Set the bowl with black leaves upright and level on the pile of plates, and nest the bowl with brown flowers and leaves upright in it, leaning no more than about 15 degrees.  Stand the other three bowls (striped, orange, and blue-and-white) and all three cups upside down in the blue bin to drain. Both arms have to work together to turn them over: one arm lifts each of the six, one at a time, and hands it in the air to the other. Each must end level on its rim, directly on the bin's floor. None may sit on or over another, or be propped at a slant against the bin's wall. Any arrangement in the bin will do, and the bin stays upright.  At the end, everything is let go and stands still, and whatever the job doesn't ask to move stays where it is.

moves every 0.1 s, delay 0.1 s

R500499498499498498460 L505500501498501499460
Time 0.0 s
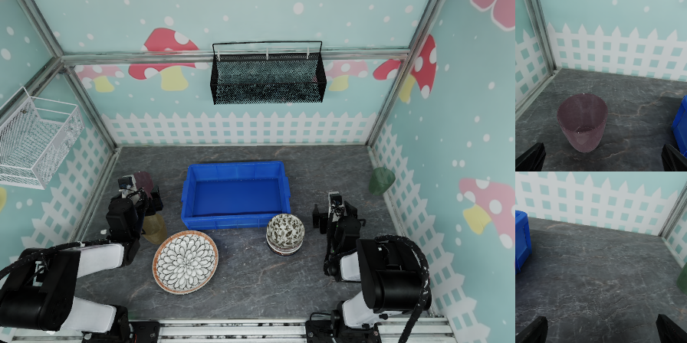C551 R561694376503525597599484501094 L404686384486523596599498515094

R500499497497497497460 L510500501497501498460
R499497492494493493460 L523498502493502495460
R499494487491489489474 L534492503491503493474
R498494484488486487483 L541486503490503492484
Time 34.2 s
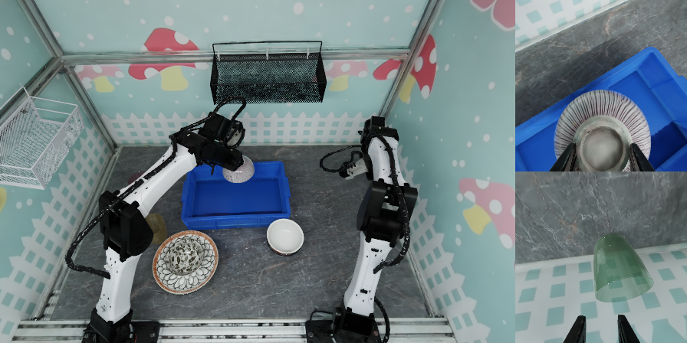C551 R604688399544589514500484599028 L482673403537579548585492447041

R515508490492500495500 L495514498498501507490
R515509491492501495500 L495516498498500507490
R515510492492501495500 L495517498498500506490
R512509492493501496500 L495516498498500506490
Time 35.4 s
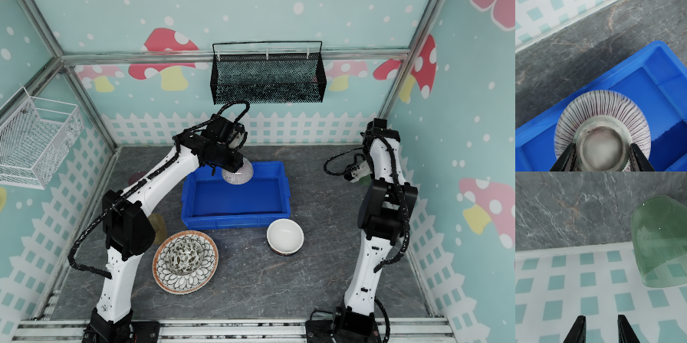C551 R610691398549587509499490599028 L481676403534581548584497446041

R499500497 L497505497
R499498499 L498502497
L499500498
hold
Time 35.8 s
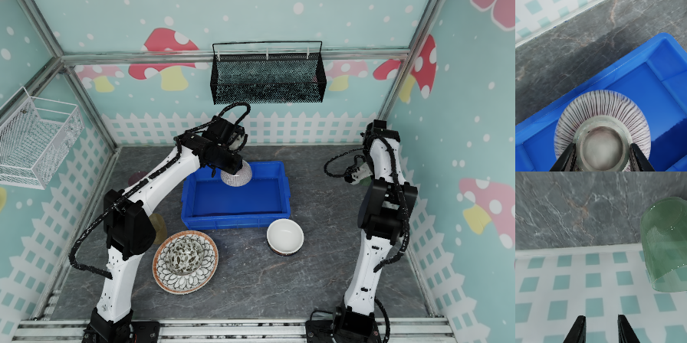C551 R609691397549587507499492600028 L481678403532582547584498446041

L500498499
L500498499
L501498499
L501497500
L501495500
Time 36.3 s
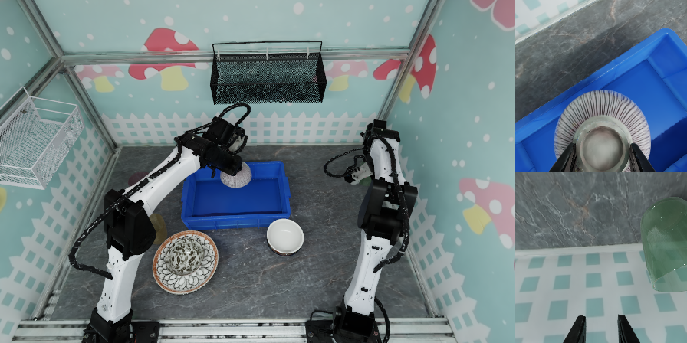C551 R609691397549587507499492600028 L480678402532583546584498446041

L500495501
L500495501
L500495501
R498499504501500498500 L500495501
R496499508501500496500 L500496501
R492499516501501491500 L500496501
R490500522500502488500 L500496501
R488504520499502488500 L500496501
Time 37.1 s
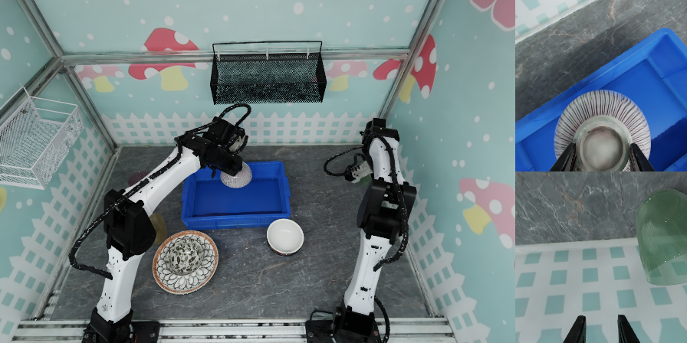C551 R609689401555583509498490600028 L481678402532583546584498446041

R488507514498502489500 L500496501
R493506507498503490500 L500496501
R497503507499504490500 L500496501
R497503508500503491500 L500496501
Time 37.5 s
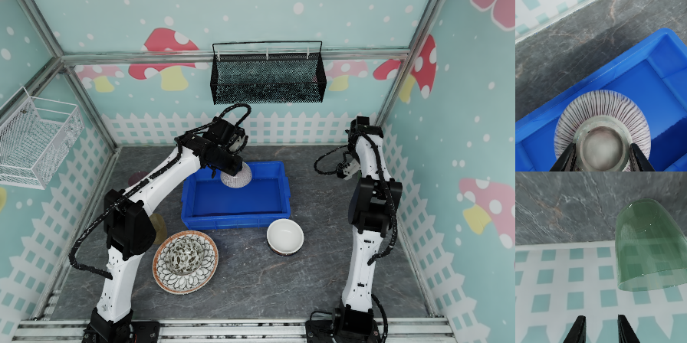C551 R606690406562578508498491600028 L481678402532583546584498446041

R495504507499503492500 L500496501
R495504504499502494500 L500496501
R495504504499502494500 L500496501
R494505504499502494500 L500496501
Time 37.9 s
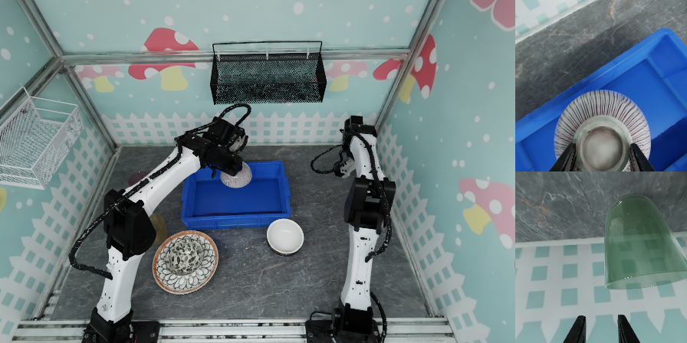C551 R605691408566574508498491600028 L481678402532583546584498446041

R495505505499502494500 L500496501
R495505503499502496500 L501497500
R496505500498501497500 L501498500
R498503498499501498500
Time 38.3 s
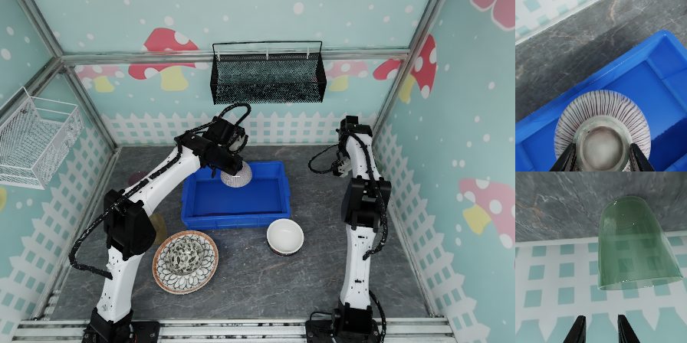C551 R604691410569572508498491600028 L481678402532582547584498446041

R498503498
R498503498
R498503498
R498503499
R498502499
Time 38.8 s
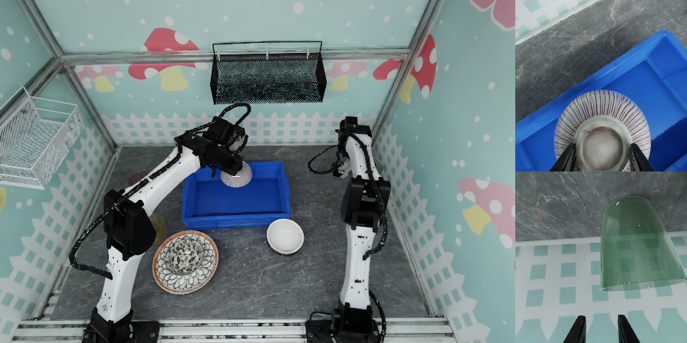C551 R604692409570572506499492600028 L481678402532582547584498446041

hold
hold
R500497501
R500496502
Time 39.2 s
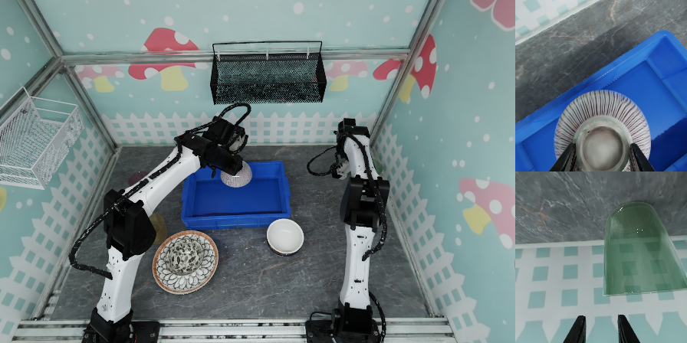C551 R604693409570571506499493600028 L481678402532582547584498446041

R500497501
R500497501
R501498502 L501500502501500499490
R502499503 L501501504503500498490
R505502503 L500510502503500498490
R508505504 L498521499503500498490
R511509504 L498532498
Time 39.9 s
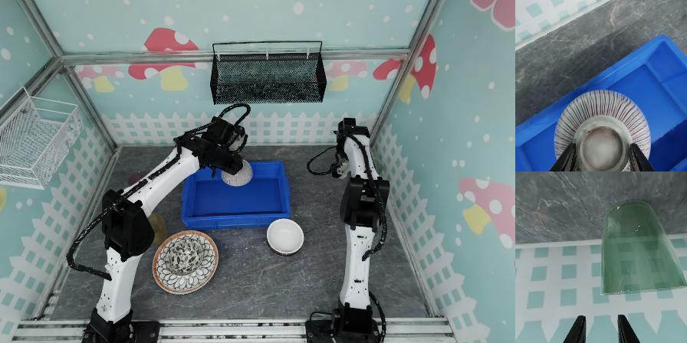C551 R604693410570571507499491600028 L481679402533581549584498446041

R512512503500500499500 L500537500
R514516501 L502537503
R516519500 L502535504
R518515500 L502533504
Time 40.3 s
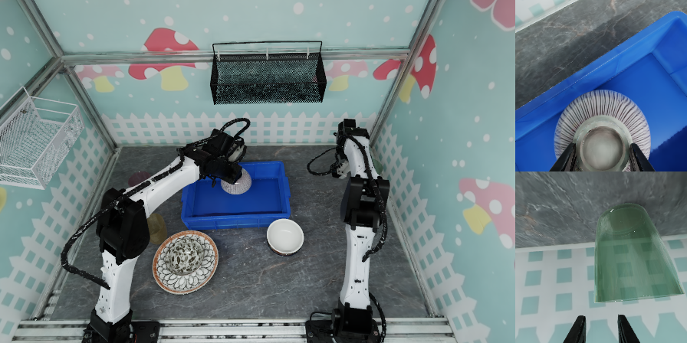C551 R605696411570570508499490600028 L480690401533581548584498446041

R517514501 L503530504
R514515499 L502527503
R511514499 L501527502
R510514499 L500528500499500501490
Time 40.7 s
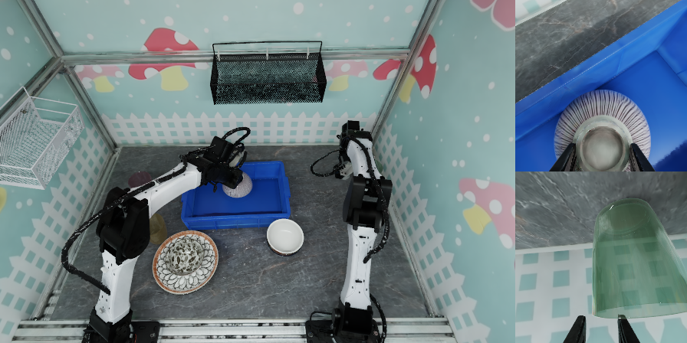C551 R608697411571570508499489599028 L481694402534579550584498446041

R510513499 L500530499
R510514498497500501500 L499531498497500502490
R510514497496500501500 L498533498496500502490
R509513497496500501500 L498533497496500502490
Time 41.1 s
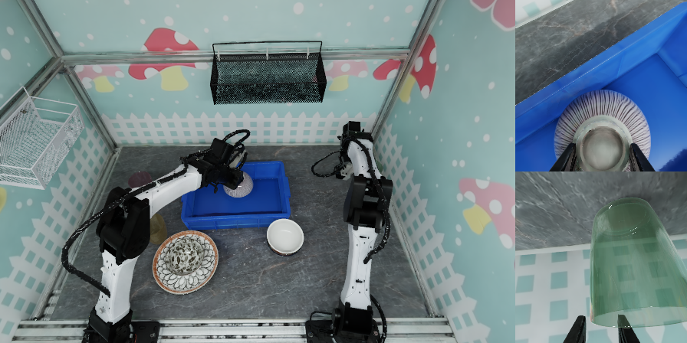C551 R609698412571570509499488599028 L481695403535578552584498446041

R508514497496500501500 L498535496495500503490
R508515497496500501500 L498538495495500503490
R508516497496500501500 L497539496495500503490
R508516497496500501500 L497538496495500503490
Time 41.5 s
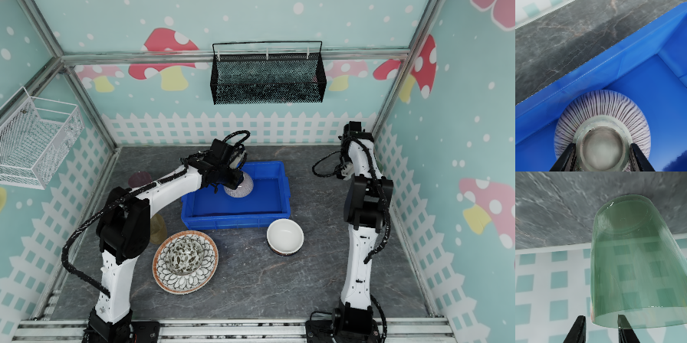C551 R610698412571570509499489599028 L481696403535578552584498446041

R508516497496500501500 L497536496494500503490
R507516497496500501500 L498535496495500503490
R507516497496500501500 L498535496495500503490
R506515497496500501500 L497532495495500503490
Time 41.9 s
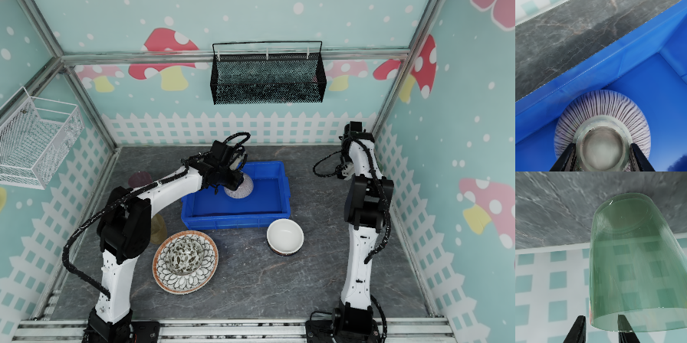C551 R611699412571570508499489599028 L481699403535579551584498446041

R503510498 L497522496496500502490
R500504499 L499508499
L501498501
R498498501
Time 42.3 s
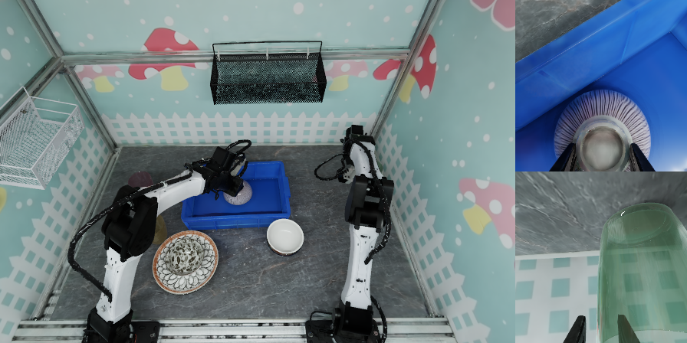C551 R612702411571570506499493600028 L480705402533581548584498446041

R498497501
R498497501
R498498501
R498498501
R499498501
R499498501
R499498501
R499498501
R499497500
R500497500501500500473 L500499500500500500519
R500498500501500500473 L500499500500500500519
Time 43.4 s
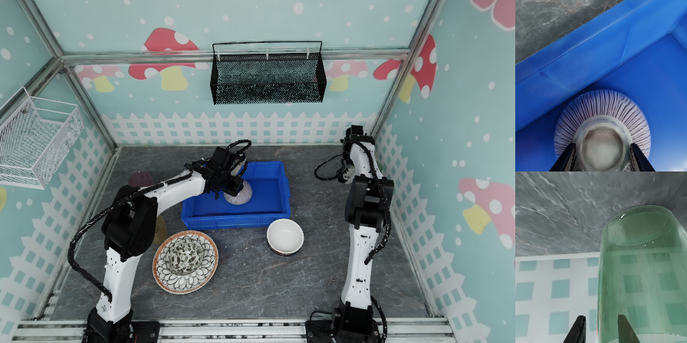C551 R612702411571570506499492600020 L480705402533581549584498446041

R500498500501500500489 L500499500500500500518
R500497498499500500491 L499500498
R500498498499500500491 L499501497
R500498498499500500491 L498501498
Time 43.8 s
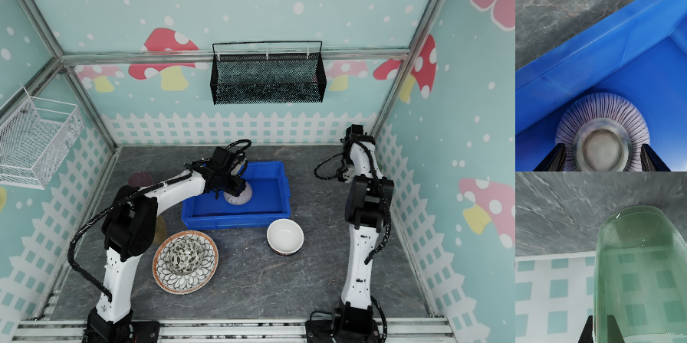C551 R612702411571571507499491600010 L481705402534580549584498446059

R500498498 L498501498
R500498498 L498501498
R500498498 L499501497
R500498498 L499501498
R500498498 L499501498
R500498498 L499500498
R500498499
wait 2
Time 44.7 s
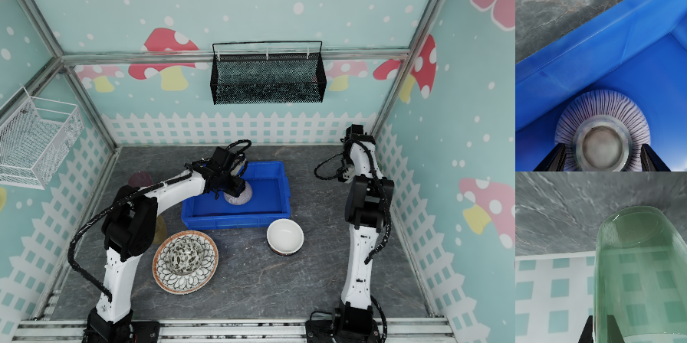C551 R612702411570571506499492600010 L480705402533581548584498446059

hold
hold
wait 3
R500491500 L499491499500499498529
R499483500 L499484498499499497529
